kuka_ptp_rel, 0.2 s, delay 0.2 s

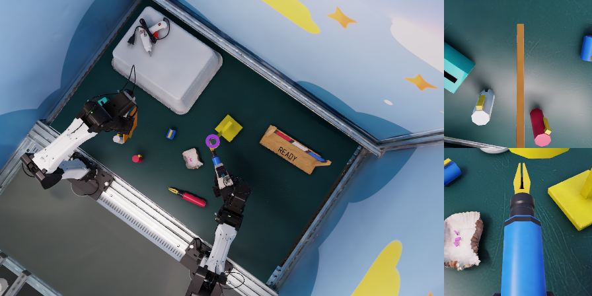R joints 13 82 37 -1 -35 -28, 316 -134 107, 43 69 -58, 83 -56 -5, 26. L joints -13 86 87 -87 1 -28, 254 244 214, 8 -3 -100, 26 -96 5, 4. Camera 313 -144 1471, 6 4 -100, 58 -81 0

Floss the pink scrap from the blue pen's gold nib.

R: PTP_REL {A1 -0.05, A2 -0.06, A3 -0.11, A4 0.30, A5 0.11, A6 0.06}
R: GRIP(0.0)
L: PTP_REL {A1 0.00, A2 -1.80, A3 -3.29, A4 1.34, A5 -7.61, A6 -14.30}
L: GRIP(0.0)
